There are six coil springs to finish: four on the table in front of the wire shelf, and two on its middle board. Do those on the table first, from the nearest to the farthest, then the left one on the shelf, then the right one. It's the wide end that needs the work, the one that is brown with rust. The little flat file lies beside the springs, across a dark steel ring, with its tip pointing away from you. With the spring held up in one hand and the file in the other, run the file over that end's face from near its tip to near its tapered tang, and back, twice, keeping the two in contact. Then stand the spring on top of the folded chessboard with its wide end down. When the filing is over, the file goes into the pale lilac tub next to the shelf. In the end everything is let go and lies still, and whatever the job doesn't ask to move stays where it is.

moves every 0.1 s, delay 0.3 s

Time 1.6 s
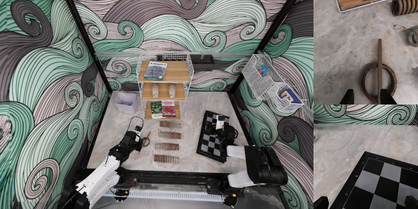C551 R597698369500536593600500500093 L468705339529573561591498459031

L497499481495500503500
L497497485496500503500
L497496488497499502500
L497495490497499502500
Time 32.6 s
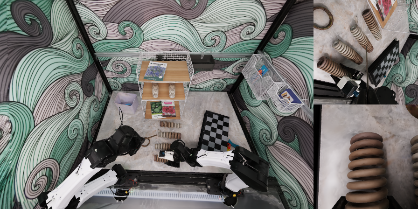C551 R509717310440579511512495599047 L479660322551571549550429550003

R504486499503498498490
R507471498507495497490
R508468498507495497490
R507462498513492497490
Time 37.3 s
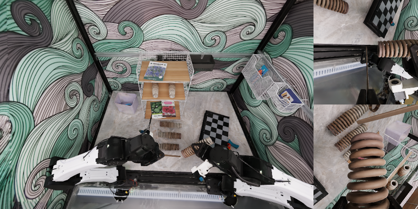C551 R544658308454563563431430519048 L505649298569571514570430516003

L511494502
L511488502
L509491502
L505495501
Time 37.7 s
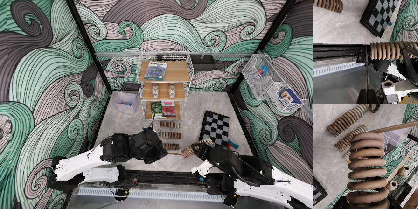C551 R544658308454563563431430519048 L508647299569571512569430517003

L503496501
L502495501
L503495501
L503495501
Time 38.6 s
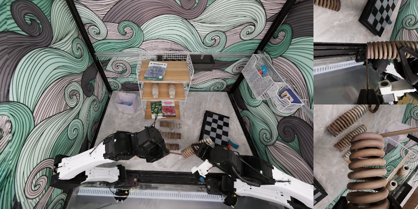C551 R544657308454563563431430519048 L510646299568573511570431518003

L502497500
L502497500
L502497500
L502497500
L502497500
L502497500
L502497500
L502497500
L502497500
L502497500
L502497501
L501498501
L501498501
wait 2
L510506502
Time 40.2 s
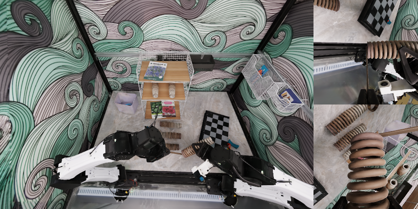C551 R544657308454562563432429520048 L510646299568572511570431518003

L519514504
L529525507500500501498
L536534509
R498501499 L532531508500500502498
R498501499 L530532507500500502498
R498501499 L529533507500500502498
R497501498 L525529506
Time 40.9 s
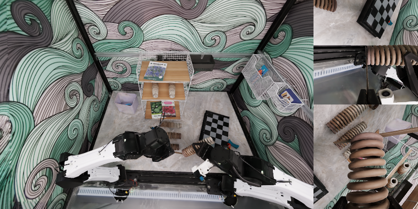C551 R545657308455562564431430520048 L517652301568573511571432518003

R497501498 L522526505500500502498
R498501499 L517522504
R498501499 L511515503
R497501498 L506510502
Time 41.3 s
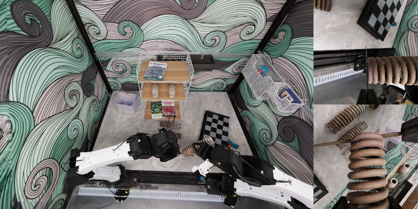C551 R545657308455562564431430520048 L526661303566574510572433518003

R497500498 L493495498
R497500499 L482484496500499499498
R497500499 L471472493
R499501499 L462461491501499498498
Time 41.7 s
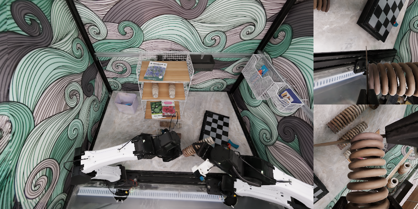C551 R545657308455562564431430520048 L527663303566574510572433518003

R501502499 L458457490501500497498
R502503499 L458457491501500497498
R503503499 L467467493
R503503500 L476475495
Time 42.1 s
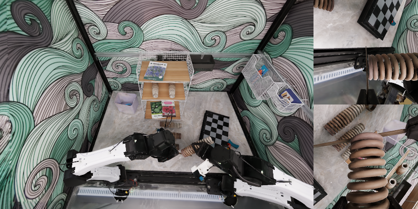C551 R544656308453561564433428519048 L520656302567573510571432518003

R503503500 L498496501
R503503500 L516512506500500501498
R504503500 L527524509500500502498
R503501501 L536533511
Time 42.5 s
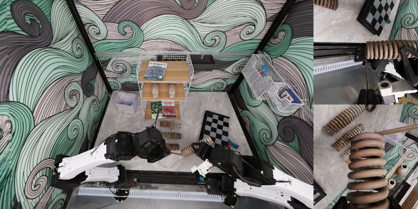C551 R543656308453561563433428519048 L511646299569572510570430517003

R500497501 L532530510501499502498
R498496502502501503490 L531530509
R498496502502501503490 L530530509501499501498
R498496501 L526527509
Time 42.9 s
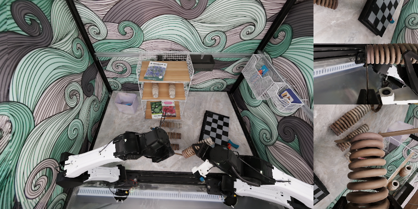C551 R545658308455564563430431520048 L517652300567574509572433518003

R497497501 L523524508
R497497500 L518521506
R496498500 L511515505
R496498500 L506509503
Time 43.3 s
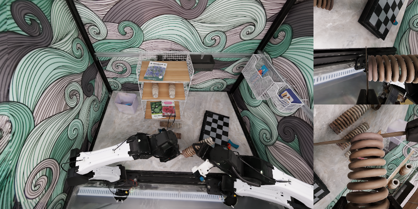C551 R545658308456563564431431520048 L525660302566574509572434518003

R497499500 L493495500
R498500499 L483483498
R498500499 L472471495501499499498
L462461492501499498498
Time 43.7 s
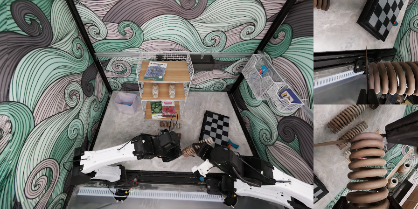C551 R545657308455562565432430520048 L527663303567574509572433518003

R503503500 L459457491501499497498
R504505499498500497490 L461459491501500497498
R505505499498500497490 L470469494
R505505499498500496490 L478478496
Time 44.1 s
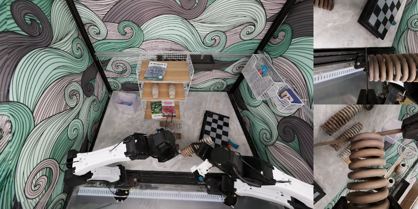C551 R543656308453559565434427518048 L520656301567573510571432518003

R505505500499500496490 L488487499
R504504500499500497490 L493492500
R502502500 L496495501
L496495502
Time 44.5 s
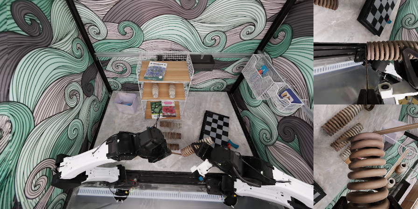C551 R543656308453560564434428519048 L512647299569572510570431518003

L497496502
R500498501 L497495502
R500497501 L497496502
R500497501 L498496501
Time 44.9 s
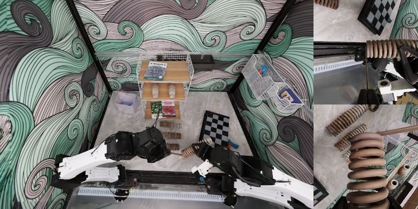C551 R544658308454562563432430520048 L511646299569572509570431518003

R500497501 L499497501
R500497501
R500497501
R500497501
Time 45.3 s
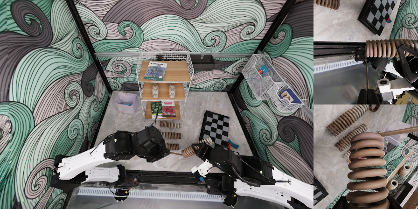C551 R544658308454563563431430520048 L511646299569572510570431518003

R500497501
R500498501
R500498501
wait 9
R511495509500504498490 L489500503500497499498
R522492517499507495490 L476499506500494500498
R528498525498512491490 L467504515500488500498
R527509526497513487490 L461518522498484505498
R520516518496509487490 L466533519495486511498
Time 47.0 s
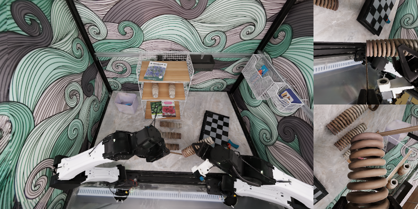C551 R546655310456562565433430522048 L509642300572568512566427518003

R520518519495510486490 L465549519491484516498
R524515522496513487490 L462556518489483518498
R522509519498512489490 L465555513488485518498
R526508521499514489490 L461554512488484518498
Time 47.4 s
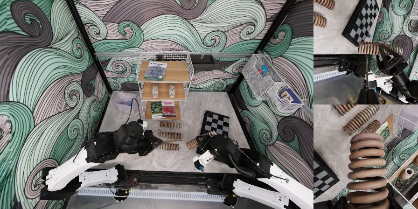C551 R552658318471568567429438533048 L502635308578557527553418522003

R530508524499516487490 L457551510488482516498
R528506521499514488490 L461552507487484516498
R533506524499515486490 L460553506486484516498
R537506524498516486490 L458554506485483515498
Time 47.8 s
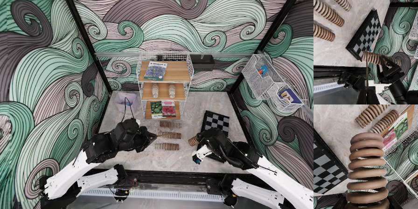C551 R557663324485574565428447545048 L495639317571558540549419531003

R533503520499514487490 L462554504484485515498
R537505522498515486490 L463554502484485515498
R538505522497515485490 L464553501483484514498
R536503520497513486490 L466553500483485513498
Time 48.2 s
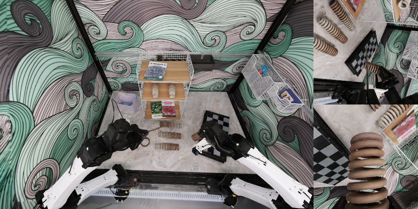C551 R564667333502578563432455557048 L484641323563556554541417539003

R540504522497514485490 L464553501483484512498
R541505521496514485490 L464552501483484511498
R539504521497514485490 L466551500483485511498
R541506522496514484490 L467551499482485510498
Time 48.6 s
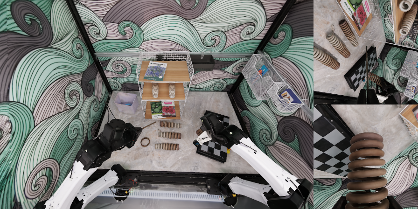C551 R572670340517579558437464568048 L476644329552557563535418546003

R542506522496514484490 L467551498482485509498
R542505521495514484490 L467551498482485509498
R544505521495514483490 L468551498482485508498
R545504520495514483490 L469550498482485507498
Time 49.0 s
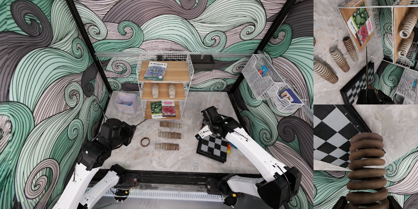C551 R583674349533580550444474579048 L466647335538558572525419552003

R546504519494514482490 L468551498482485506498
R548503519494514482490 L477548493482490506498
R549502518494513482490 L487545488482495505498
R550501516494513481490 L496542484481500504498
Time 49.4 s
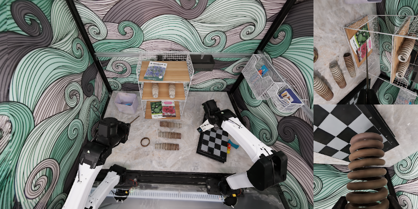C551 R591677358544579542453481586048 L458650340526558577517419556003

R539497506494510484490 L497542483481500504498
R539498505494509484490 L497544482480500504498
R541500504493510484490 L497544482480500504498
R543502506492511483490 L497541482481500504498
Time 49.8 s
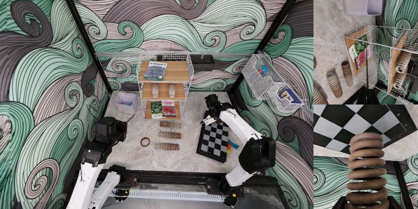C551 R603681367555576533463487592048 L455651342520557579513418556003

R539502503492510484490 L497534482483500504498
R534504497492508485490 L497525484486500503498
R528503493493506486490 L496518485489500502498
R524503492493505487490 L497513488492500502498
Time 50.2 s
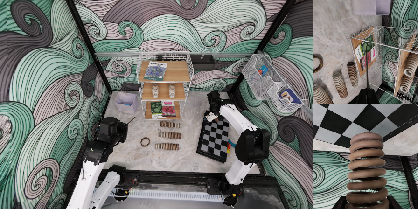C551 R612683373562573527470490595048 L455656341519563576515422561003

R522503492493505487490 L499509491494500501498
R521503491493504488490 L500506494497500501498
R521501490493504488490 L499503497
R521499489493504488490
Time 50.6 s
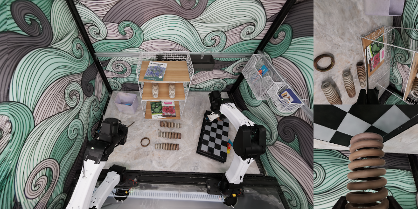C551 R617687376566571523475492596048 L454661338518570569516428568003

R520500488492504488490
R519502488491504488490
R517501487491504489490
R516498487492503489490
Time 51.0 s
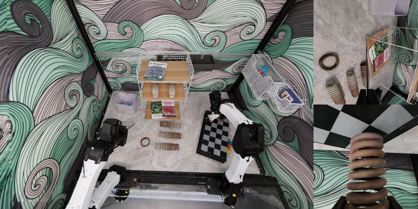C551 R619689377568570522476492597048 L454662337517571568517430569003

R514494487493503489490 L500498501
R514492486493503489490 L500498501
R513492485493503489490
R513492485493503490490
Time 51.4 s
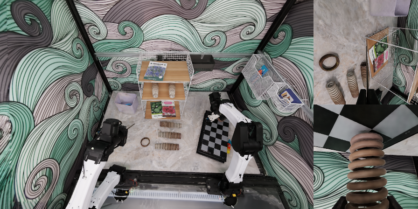C551 R620691378569570520477494597048 L453662337517571568516430569003

R512493485493503491490 L501498501
R510495487493502492490 L501498501
R508496490494502494490
R505497493496501496490
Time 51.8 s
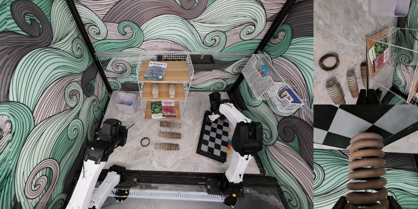C551 R622691377571568519478495597048 L453662337517571568516430569003

R503498496498500497490
R501500498
hold
hold
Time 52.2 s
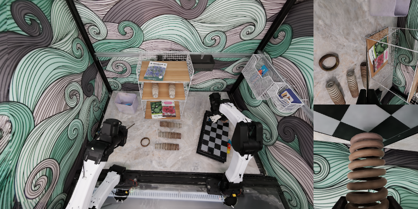C551 R624689374575565515479501598048 L453662337517571568516430569003

R499502499
R499502499
R499505499
R499506500
R499507501
R500508501
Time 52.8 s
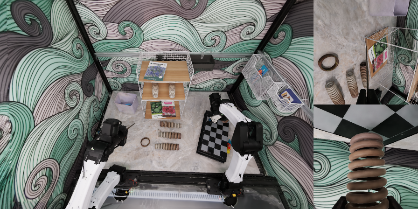C551 R624689374576564514479502598048 L454662337517571569516429569003

R500510501
R499511501
R499510502
R499510503
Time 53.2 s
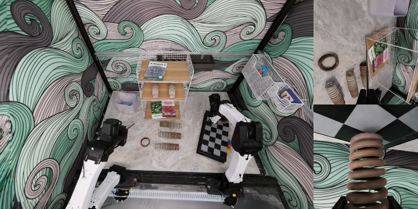C551 R624691374576564514479502598048 L454662337517571569516429569003

R500512502
R499514501
R500500500500500500490
R500500500500500500490
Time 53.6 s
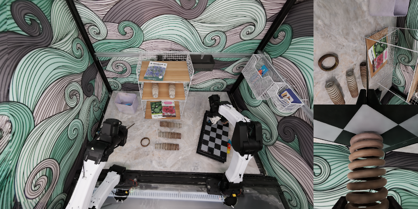C551 R624693374576563515479501598048 L454662337517571569516429569003

hold
hold
R499501500500500501519
R499501500500500501519
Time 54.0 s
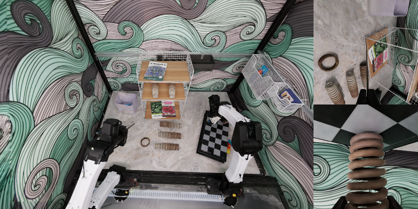C551 R625693374577562516480501598048 L454662337517571569516429569003

R499501500500500501516
R496504500499499503500
R496505501499499504500
R496505501499499504500
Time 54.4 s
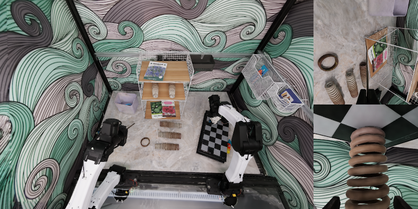C551 R626692374579560515480501598065 L454661337517571569516429569003

R482503497500499505500
R467502493499499506500
R467501492499500505500
R461501487500500507500
R461505481500501508500
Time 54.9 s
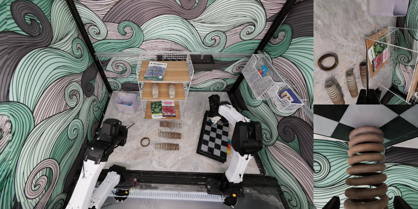C551 R623691374578561516480500598065 L454661337517571569516429569003

R459507475499502510500
R468505479499502508500
R469507475499503509500
R468510472498504510500
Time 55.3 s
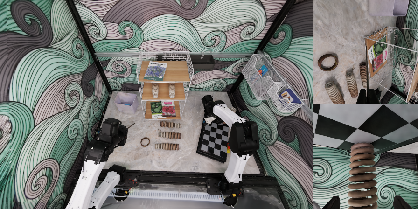C551 R613691373575564518478498598065 L454661337517571569516429569003

R460512469498504512500
R467510474498503510500
R467510473498504510500
R467509472498504510500
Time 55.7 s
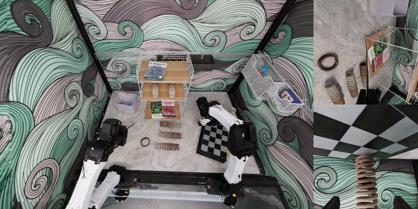C551 R603692369570569519479495598065 L454661337517571569516429569003

R460510470497504511500
R468508473497503509500
R468507473497504508500
R467506473497505508500
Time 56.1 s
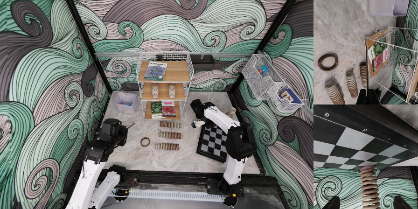C551 R590694364562576519481491598065 L454661337517571569516429569003

R460505471497505509500
R467504476497504507500
R467504478498505507500
R467505477497506507500
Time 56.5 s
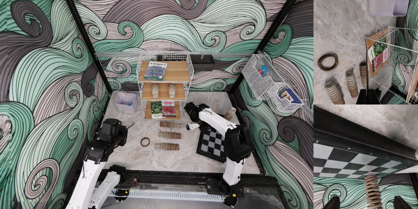C551 R580695359558579519482490598065 L454661337517571569516429569003

R460507474497505508500
R468508477496504506500
R469512476495505505500
R468513476494506505500
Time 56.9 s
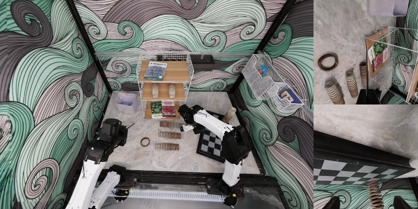C551 R569694355552583520485486598065 L454661337517571569516429569003

R461514475494506506500
R469514477494505504500
R469513476494506504500
R469513476494507504500
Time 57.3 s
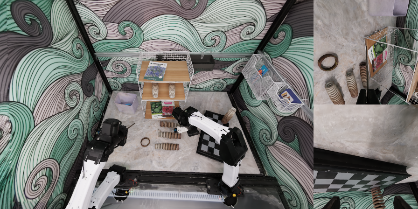C551 R558694351546586520487484598065 L454661337517571569516429569003

R461513474495506505500
R470513477494505503500
R471512476494506503500
R470511476494507503500
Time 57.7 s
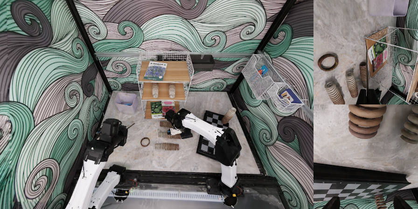C551 R547695347541589520490483598065 L454661337517571569516429569003

R463511474495507504500
R471511475495505503500
R472511473495505503500
R472511473495506503500
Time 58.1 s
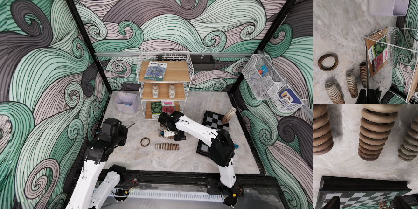C551 R535696344536591519494482598065 L454661337517571569516429569003

R467511474495506504500
R471512475495505503500
R478515476494505502500
R484517479494506501500
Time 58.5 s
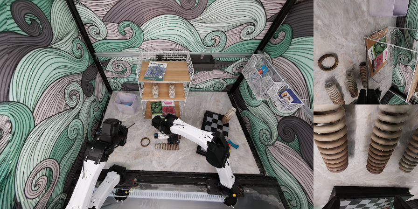C551 R525696339530593520497480598065 L454661337517571569516429569003

R486517481494505500500
R487517482495504500500
R489516483495503500500
R490515485495503500500
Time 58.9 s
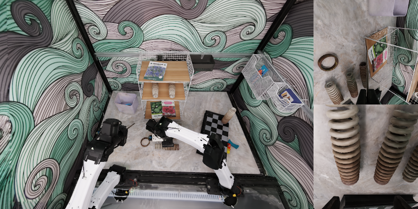C551 R516697334525595519500481598065 L454661337517571569516429569003

R490516487496503500500
R490516488496503500500
R490516487496503500500
R489515488496502500500
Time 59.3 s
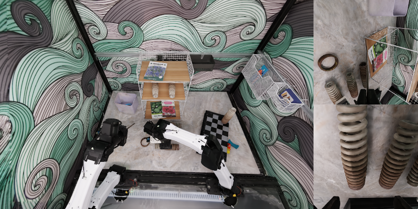C551 R513698332524595517502481598065 L454661337517571569516429569003

R491514490496502500500
R494513492496502500500
R496513492496502499500
R497512493497502499500
